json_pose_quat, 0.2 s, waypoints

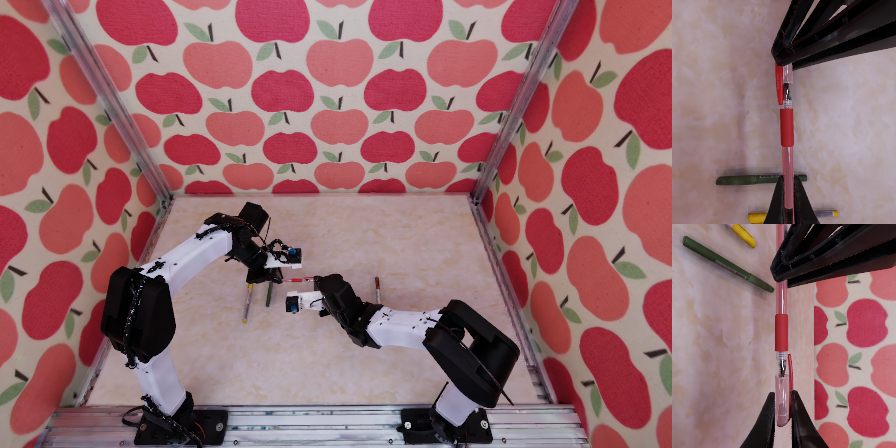R 324 -4 108, 76 44 -47, 52 0 85, 14. L 333 101 111, -2 -44 -90, -100 2 2, 8. Camera -117 -56 886, 64 0 -77, -1 -100 -1
{"right": {"position": [0.324, -0.004, 0.108], "rotation": [0.196, 0.523, 0.680, 0.475], "gripper": 0.014}, "left": {"position": [0.333, 0.101, 0.111], "rotation": [0.166, 0.685, -0.693, 0.150], "gripper": 0.008}}

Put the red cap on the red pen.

{"right": {"position": [0.323, -0.002, 0.107], "rotation": [0.201, 0.521, 0.682, 0.472], "gripper": 0.000}, "left": {"position": [0.333, 0.100, 0.111], "rotation": [0.166, 0.686, -0.693, 0.150], "gripper": 0.000}}
